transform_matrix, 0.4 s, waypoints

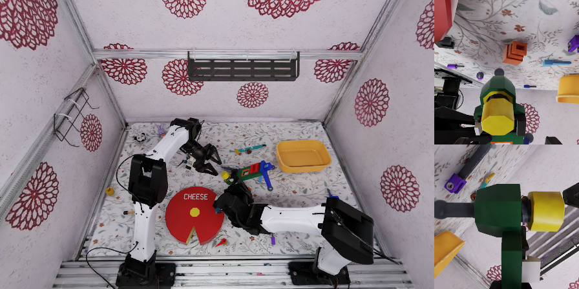R 297 -30 147, 96 -7 -28, 26 63 73, 12. L 358 55 148, -27 -71 -65, 95 -28 -9, 54. Camera -129 61 885, 64 -1 -77, -1 -100 0
right matrix: -0.127 0.263 0.956 0.297 0.776 0.627 -0.069 -0.030 -0.618 0.733 -0.284 0.147; gripper: 0.012
left matrix: 0.124 0.955 -0.270 0.358 0.645 -0.285 -0.710 0.055 -0.754 -0.086 -0.651 0.148; gripper: 0.054

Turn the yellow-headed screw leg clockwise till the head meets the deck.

right matrix: -0.125 0.278 0.952 0.295 0.749 0.655 -0.093 -0.037 -0.650 0.702 -0.290 0.144; gripper: 0.000
left matrix: 0.148 0.949 -0.280 0.347 0.697 -0.301 -0.651 0.038 -0.702 -0.099 -0.706 0.149; gripper: 0.055
